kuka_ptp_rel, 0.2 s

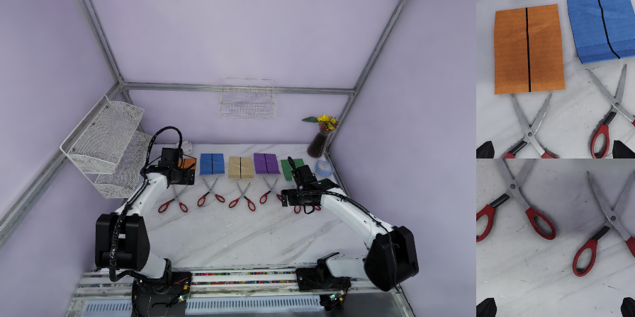R joints 19 74 55 -49 8 17, 280 -230 118, 39 -2 -92, 0 -100 3, 94. L joints -4 86 66 -37 0 0, 384 273 149, 55 -4 -83, -8 -100 0, 94. Camera -146 67 867, 67 -5 -74, -4 -100 4

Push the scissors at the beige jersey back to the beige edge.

R: PTP_REL {A1 -1.64, A2 -0.91, A3 -0.66, A4 0.39, A5 -0.82, A6 -1.82}
R: GRIP(94.5)
L: GRIP(94.8)
